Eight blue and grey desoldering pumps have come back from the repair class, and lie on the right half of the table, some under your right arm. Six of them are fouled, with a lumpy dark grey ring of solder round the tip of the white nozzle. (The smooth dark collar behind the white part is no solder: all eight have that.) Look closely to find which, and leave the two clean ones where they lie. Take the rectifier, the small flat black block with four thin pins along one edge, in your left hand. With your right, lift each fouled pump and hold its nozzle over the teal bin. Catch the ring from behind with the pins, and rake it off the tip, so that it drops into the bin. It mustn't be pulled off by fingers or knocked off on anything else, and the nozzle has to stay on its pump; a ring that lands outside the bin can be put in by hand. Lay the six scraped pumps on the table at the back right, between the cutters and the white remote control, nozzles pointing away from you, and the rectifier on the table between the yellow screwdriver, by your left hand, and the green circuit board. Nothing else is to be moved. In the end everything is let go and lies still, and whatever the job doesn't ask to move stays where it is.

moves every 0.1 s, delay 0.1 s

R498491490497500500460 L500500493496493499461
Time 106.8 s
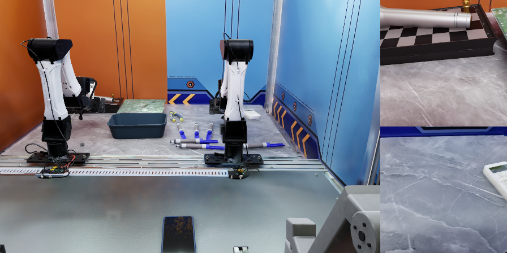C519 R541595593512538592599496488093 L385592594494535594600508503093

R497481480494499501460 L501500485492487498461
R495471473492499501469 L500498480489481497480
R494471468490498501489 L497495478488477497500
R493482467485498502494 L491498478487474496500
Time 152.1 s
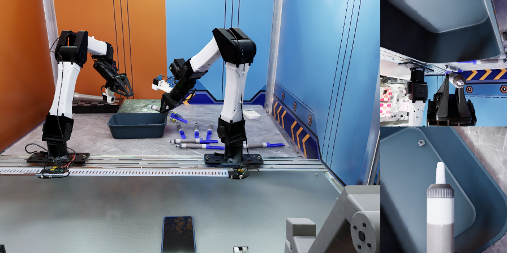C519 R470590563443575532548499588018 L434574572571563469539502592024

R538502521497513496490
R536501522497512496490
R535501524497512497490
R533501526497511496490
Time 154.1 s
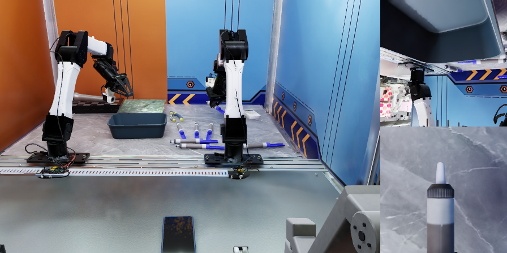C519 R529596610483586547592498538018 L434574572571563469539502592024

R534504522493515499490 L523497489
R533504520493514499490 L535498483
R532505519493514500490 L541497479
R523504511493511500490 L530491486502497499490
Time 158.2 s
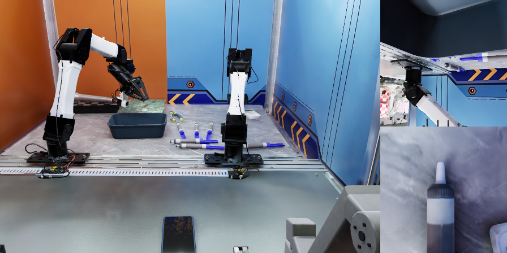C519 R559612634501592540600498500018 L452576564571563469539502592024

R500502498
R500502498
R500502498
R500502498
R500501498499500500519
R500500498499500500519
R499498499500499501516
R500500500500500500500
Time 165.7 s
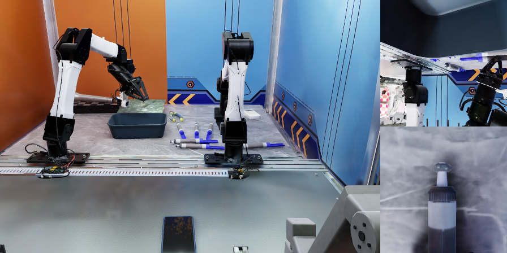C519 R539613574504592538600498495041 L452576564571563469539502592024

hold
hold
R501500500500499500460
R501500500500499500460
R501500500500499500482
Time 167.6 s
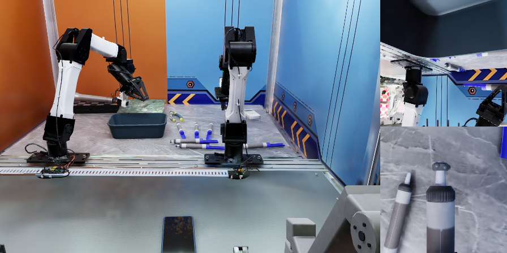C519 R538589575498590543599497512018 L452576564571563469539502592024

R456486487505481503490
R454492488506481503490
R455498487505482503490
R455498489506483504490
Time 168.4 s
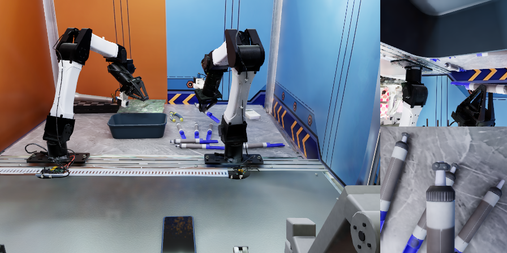C519 R512589566478587544587498549018 L452576564571563469539502592024

R454493494508483506490
R454493494508483507490
R454495493507483507490
R454496493507483507490
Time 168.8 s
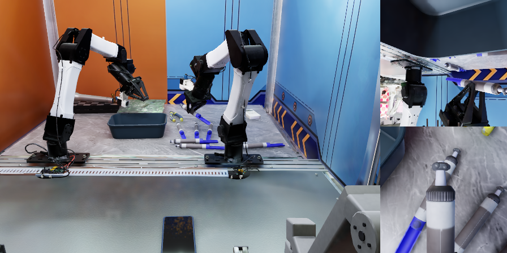C519 R500589563468585543578498562018 L452576564571563469539502592024

R452497493506482507490
R452498492506482507490
R452497492505482508490
R466495496504488507490
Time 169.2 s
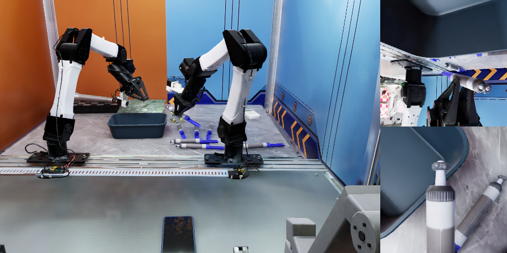C519 R485591560456581539564498577018 L452576564571563469539502592024

R468493498504489507490
R469492499504489507490
R466491498504488507490
R473489500504491507490
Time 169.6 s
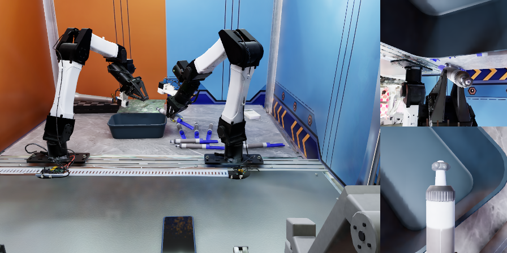C519 R478592558451580535556498583018 L452576564571563469539502592024

R475484505505492507490
R476480509505493507490
R475481509504493507490
R477481508504493507490
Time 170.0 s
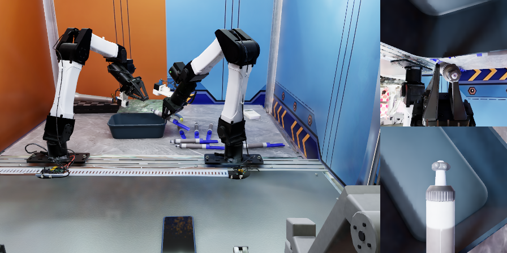C519 R472593558447579531549499587018 L452576564571563469539502592024

R479483506504493506490
R480483505503493506490
R479483506503494506490
R480483505503494506490
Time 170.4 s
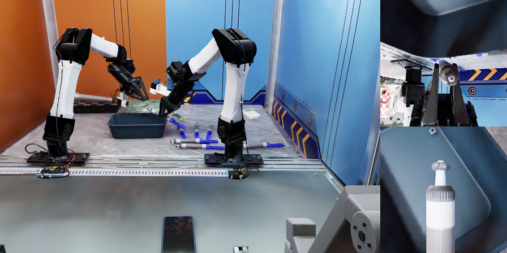C519 R469593559444578529545499589018 L452576564571563469539502592024

R483484504503495506490
R486484503503496506490
R488485503503497505490
R489485503503498505490
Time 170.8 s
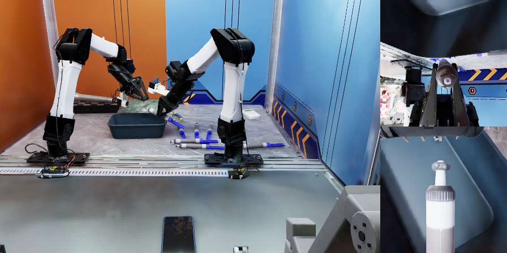C519 R467592559443577528543499590018 L452576564571563469539502592024

R489485503503498505490
R489485503502498505490
R490487503502498504490
R493490502502499503490
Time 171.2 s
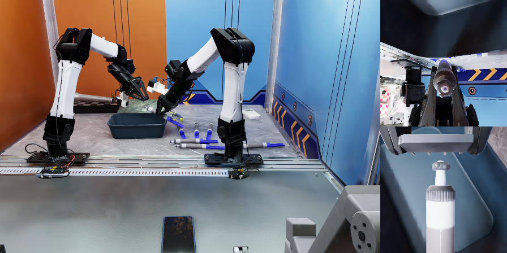C519 R465590560441575528542499591018 L452576564571563469539502592024

R497496500
hold
hold
hold
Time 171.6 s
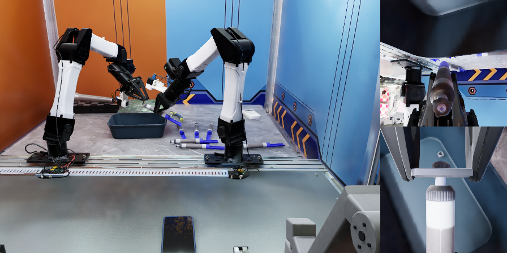C519 R464588560439574529541498591018 L452576564571563469539502592024

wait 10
L499504500
L498506500
L498507500
L498508501
L498509503
L497509503
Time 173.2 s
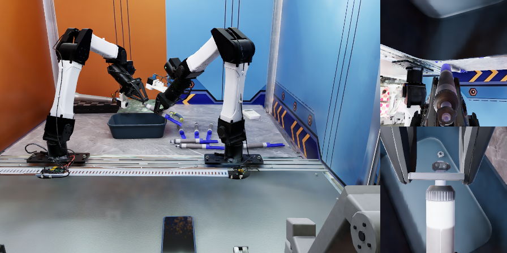C519 R464588560439574529541498591018 L451577563571563468539503592024

L497508504
L497506504
L498505504
L498505504
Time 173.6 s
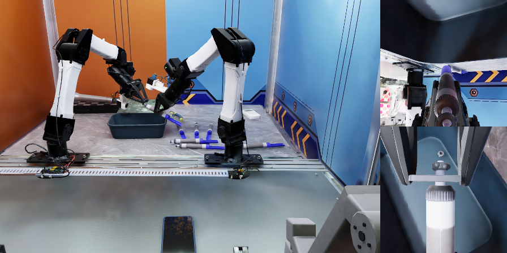C519 R464588560439574529541498591018 L451578563571563468539502592024

L498505504
L498505504
L498504503
L498504502
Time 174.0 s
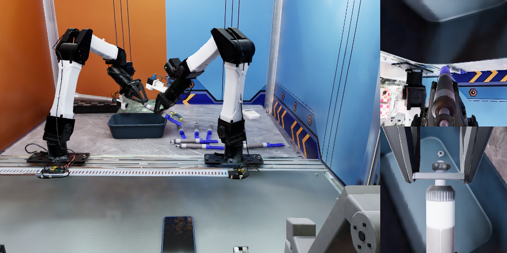C519 R464588560439574529541498591018 L451579564571563469539501592024

L499503501
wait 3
L498500500
L496500501
L494499502
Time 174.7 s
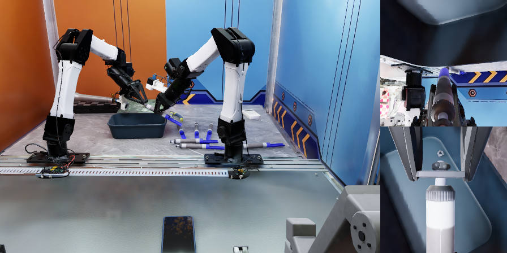C519 R464588560439574529541498591018 L451580564571563469539501592024

L492499503
L488497505
L484496507
L483492507501500503490
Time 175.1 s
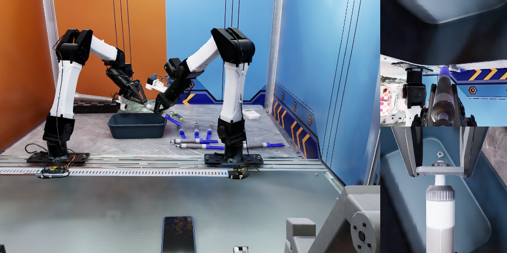C519 R464588560439573529541498591018 L450579565573561468539501592024

R502502499 L481490508501500505490
R503503497 L480489509502499506490
R504506495497500498490 L478489510502499506490
R506507494496500497490 L477489510503498507490
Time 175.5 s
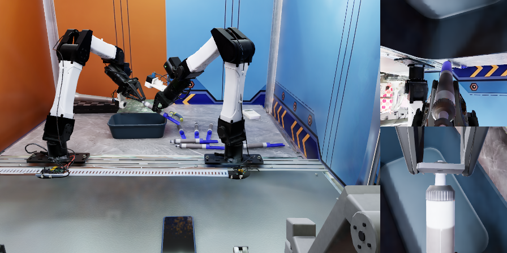C519 R462586561436570531540496592018 L448577565573560467540501591024

R507509494495501496490 L475490511503498508490
R508511493495501495490 L474490512503498508490
R510513493494501494490 L473490513504498509490
R512515491493501493490 L471490513504498509490
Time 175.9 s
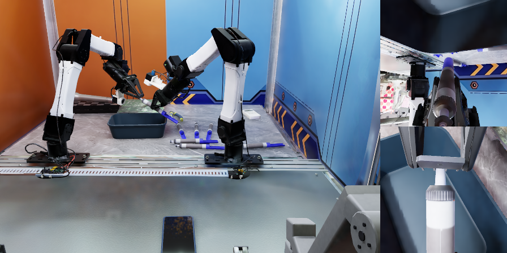C519 R460584562433567532540495592018 L446573566572560467541502591024

R513518490493501492490 L470491514505498509490
R507509497497501496490 L478488508502499507490
R501502502 L487488500500502505490
R498498504 L493490497499502504490
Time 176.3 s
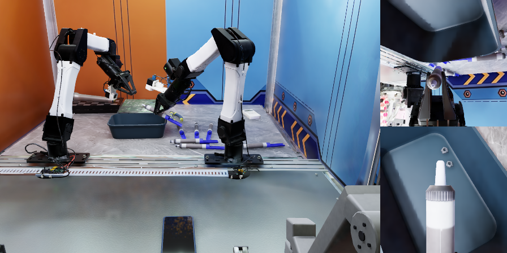C519 R464589559440575527540499591018 L437571572569567473538499593024

R497497504 L494492497
R497497504 L496494496
R497497504 L498494497
R497497504 L498494498
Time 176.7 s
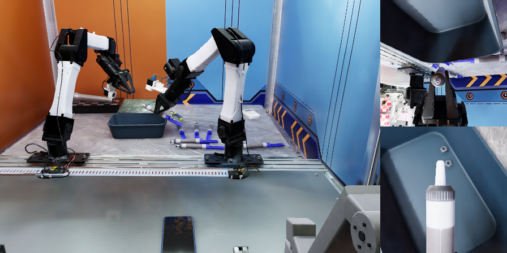C519 R464589559440575528541499591018 L436570571567569471539501592024

R498498503 L499494498
R498499502 L499495499
L499497499
L499498498
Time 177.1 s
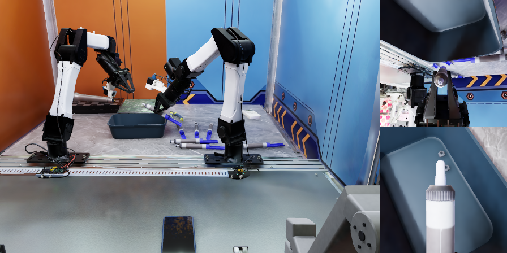C519 R464588560439574529541498591018 L436569571566569471539501592024

L500499498
L500500498
L500500498
L500500498
L500499498
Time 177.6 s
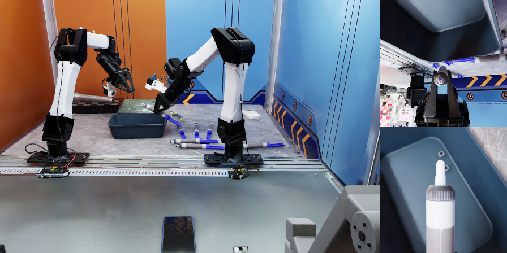C519 R464588560439574529541498591018 L436569571566569471539501592024

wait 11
R514500503499505499490
R528500508498510498490
R538502515498513496490
R542503518497515496490
R541505521497515495490
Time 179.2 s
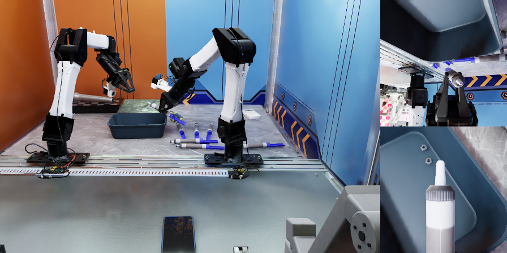C519 R470588564442575533548498588018 L436569571566569471539501592024

R539506522496515495490
R537506524496514495490
R535505526496514495490
R534505529497514495490
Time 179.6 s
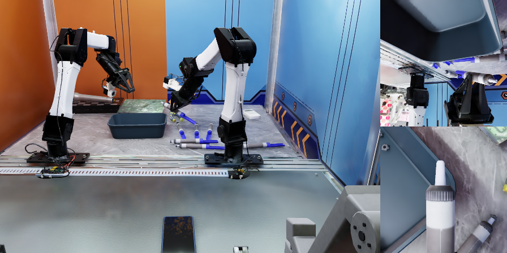C519 R482590572451578539561499579018 L436569571566569471539501592024

R535505529497514495490
R535505528497514496490
R535505528496514496490
R535505528496514496490
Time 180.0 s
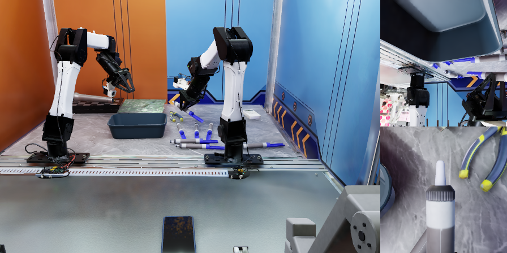C519 R493592582459580543572499570018 L436569571566569471539501592024

R534504528496514496490
R534505527495515496490
R535505526495515496490
R535506526495515496490
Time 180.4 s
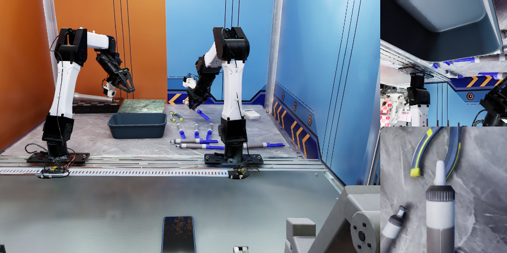C519 R503593593468583546581499559018 L436569571566569471539501592024

R536506526495515497490
R536507526494515497490
R536506526494515497490
R536506525494515497490
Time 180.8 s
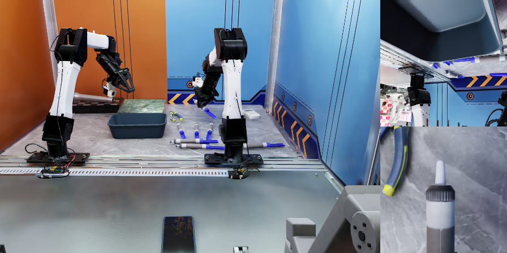C519 R513594603476585547588499547018 L436569571566569471539501592024

R535507524494515497490
R536507523493515497490 L510501493497500496490
R536508523493516497490 L521503488496500492490
R536508522493516497490 L533508483496500492490
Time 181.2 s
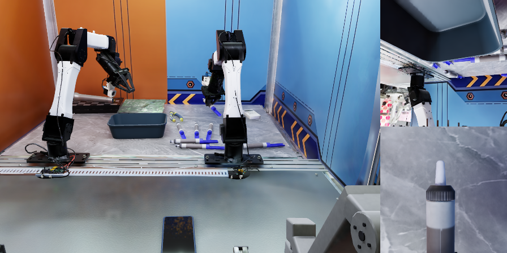C519 R524596613484587547594499535018 L436569571567569471539502592024

R536509521492516498490 L542510483499499493490
R526507511493512498490 L536503496506499493490
R526508511493512498490 L535502508513497492490
R527508512492512498490 L535504515515496491490
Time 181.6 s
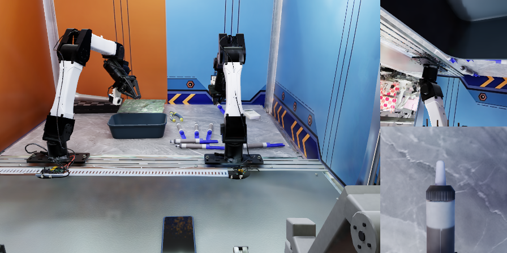C519 R533597622491588546598499522018 L445573559565564459541516590024

R532509520493514499490 L530506516515496491490
R537512521492516499490 L526504519515498491490
R528512508492512499490 L520500522515498491490
R521518502492510499490 L514498524515498491490
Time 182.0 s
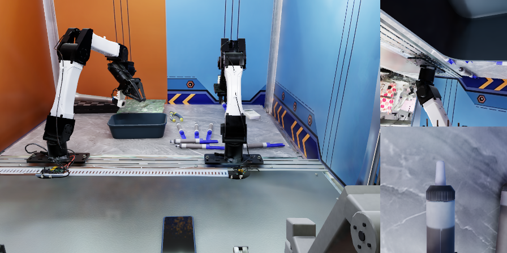C519 R542598631496589544599499510018 L450575557565564460540516590024

R514523498493508499490 L511499523514498491490
R512524502494507499490 L510500523514499491490
R511525500495505499490 L509500523514499491490
R509521498496504498490 L509500523514499491490
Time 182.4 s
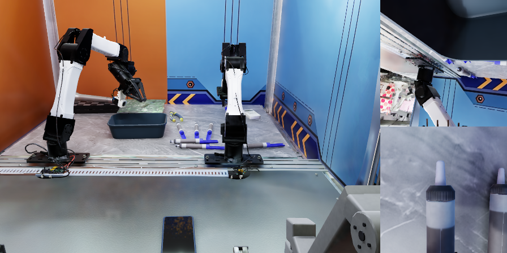C519 R545604633498591540600500505018 L450575558565565460539516591024

R507517497498503498490 L508500523514499491490
R505515498499503498490 L508500523514499491490
R504518497498503499490 L508501523514499491490
R504519495497503499490 L508501523514499491490
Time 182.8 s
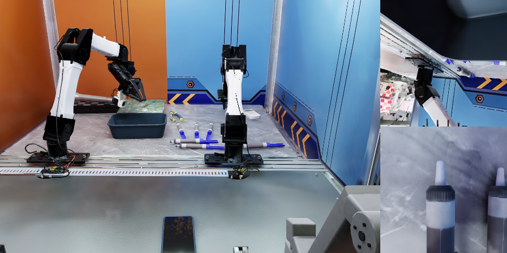C519 R547607633499591540600499503018 L450575558565565461539516591024

R504520495497502499490 L508501523514499491490
R504521494497502499490 L508501522514499491490
R504519494496502499490 L508501522514499491490
R504516494497502499490 L508501522514499491490
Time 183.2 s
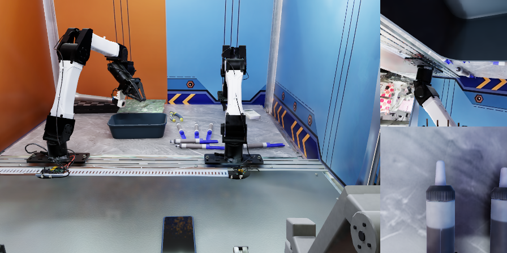C519 R547609634499591541600499503018 L449576558566564461539516591024

R504513494497502498490 L509499522514500491490
R504511494497502498490 L509498521514500492490
R504510494497502499490 L509497518513500493490
R504510494497502499490 L507498516511500495490
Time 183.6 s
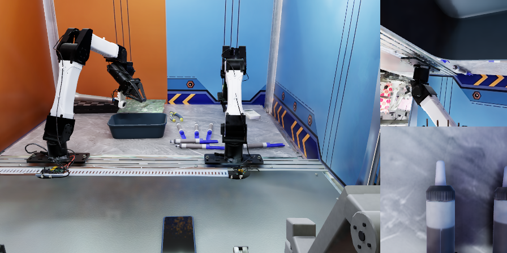C519 R547610634499591541600499503018 L450576560568563464539511592024

R503509494497502499490 L506500513508500496490
R503507495497502499490 L504501511506500498490
R502505497 L503502508504500499490
R501502498 L502502505
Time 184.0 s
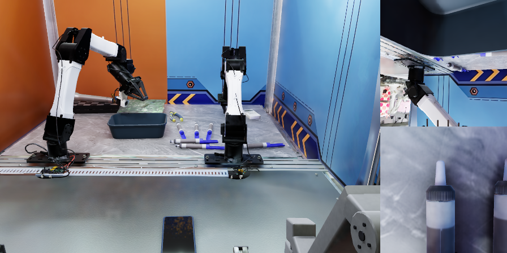C519 R547612633501592539600499502018 L451575562570563468539504592024

R501501498 L501502503
L500501501
hold
hold
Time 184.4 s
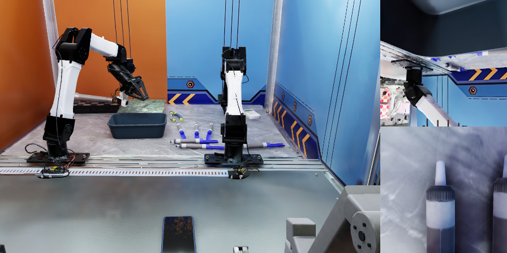C519 R548613632501592538600498501018 L452576564571563469539501592024

hold
hold
hold
hold
R499498501501499500519
